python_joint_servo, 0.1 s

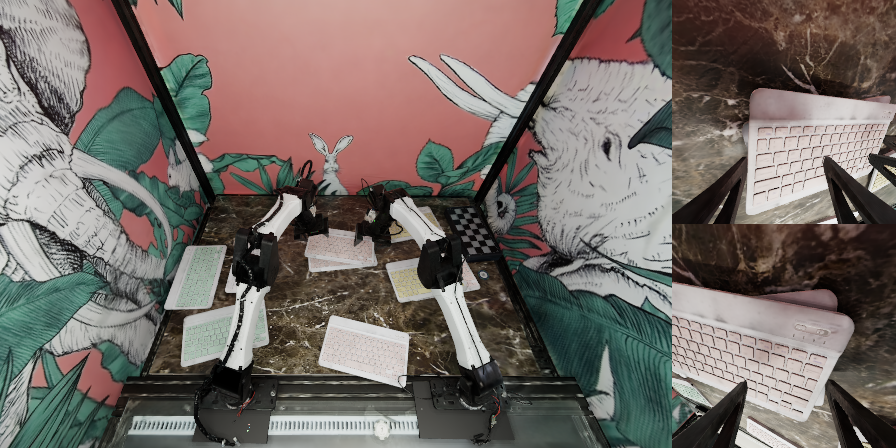R joints 23 151 143 -78 -20 21, 462 -59 41, -6 34 -94, 0 -94 -34, 80. L joints -15 141 128 -66 13 -20, 488 121 56, 11 -27 -96, 4 -96 28, 78. Camera -132 60 869, 64 -1 -77, 0 -100 1
right.servo_j([0.393, 2.633, 2.495, -1.359, -0.352, 0.362])
right.gripper.move(0.080)
left.servo_j([-0.257, 2.467, 2.234, -1.160, 0.222, -0.354])
left.gripper.move(0.078)

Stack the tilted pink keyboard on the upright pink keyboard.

right.servo_j([0.398, 2.582, 2.422, -1.205, -0.382, 0.345])
left.servo_j([-0.277, 2.460, 2.160, -1.151, 0.267, -0.355])
